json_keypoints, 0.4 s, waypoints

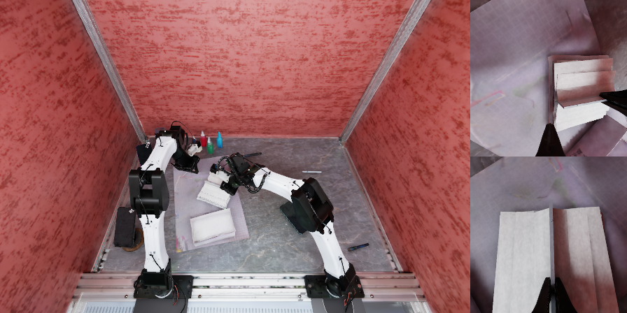R 386 107 53, 21 56 -80, 92 -39 -3, 3. L 440 228 100, 4 -39 -92, -36 -86 35, 0. Camera -118 62 891, 63 -1 -77, 0 -100 1
{"right": {"points": [361.6, 40.1, 149.7, 376.0, 111.3, 53.4, 396.7, 102.5, 52.7]}, "left": {"points": [434.6, 275.2, 210.4, 436.2, 219.8, 103.5, 443.4, 237.1, 96.5]}}

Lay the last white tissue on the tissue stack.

{"right": {"points": [362.1, 41.0, 150.0, 378.2, 112.0, 54.1, 396.6, 104.2, 53.5]}, "left": {"points": [435.1, 274.9, 210.7, 435.9, 219.4, 103.8, 443.1, 236.7, 96.8]}}
